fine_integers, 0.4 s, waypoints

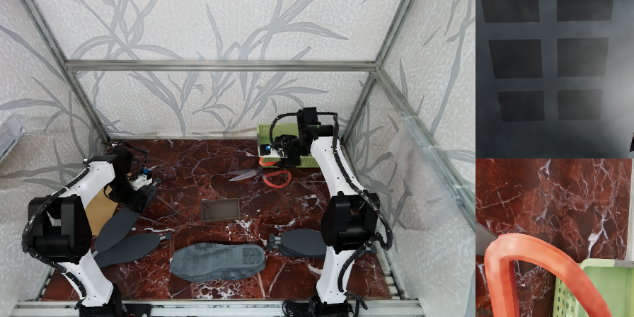R 457 -194 209, 37 48 -79, 88 9 47, 56. L 333 314 78, 0 0 -100, -45 -89 0, 65. Camera -124 -59 888, 64 0 -76, 0 -100 0
45669,-19353,20913,-18538,-23072,-10084,5635,33311,31363,7773,30551,-7244,-53,6472

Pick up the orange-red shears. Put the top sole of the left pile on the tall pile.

45972,-13907,25969,-15193,-24437,-13758,1544,36891,31279,8290,31304,-2546,1,2371
